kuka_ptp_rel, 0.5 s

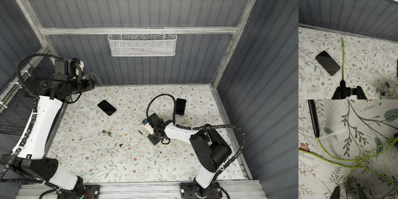R joints 38 98 54 -26 0 -5, 279 -81 25, 26 22 -94, 68 -74 1, 21. L joints -10 91 110 -58 1 -20, 415 226 369, 76 -16 -63, 3 -96 28, 19. Camera -121 -57 882, 64 0 -77, -2 -100 -1

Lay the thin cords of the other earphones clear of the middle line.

R: PTP_REL {A1 0.20, A2 -0.01, A3 -0.05, A4 -0.02, A5 0.27, A6 0.05}
R: GRIP(9.3)
L: GRIP(16.0)
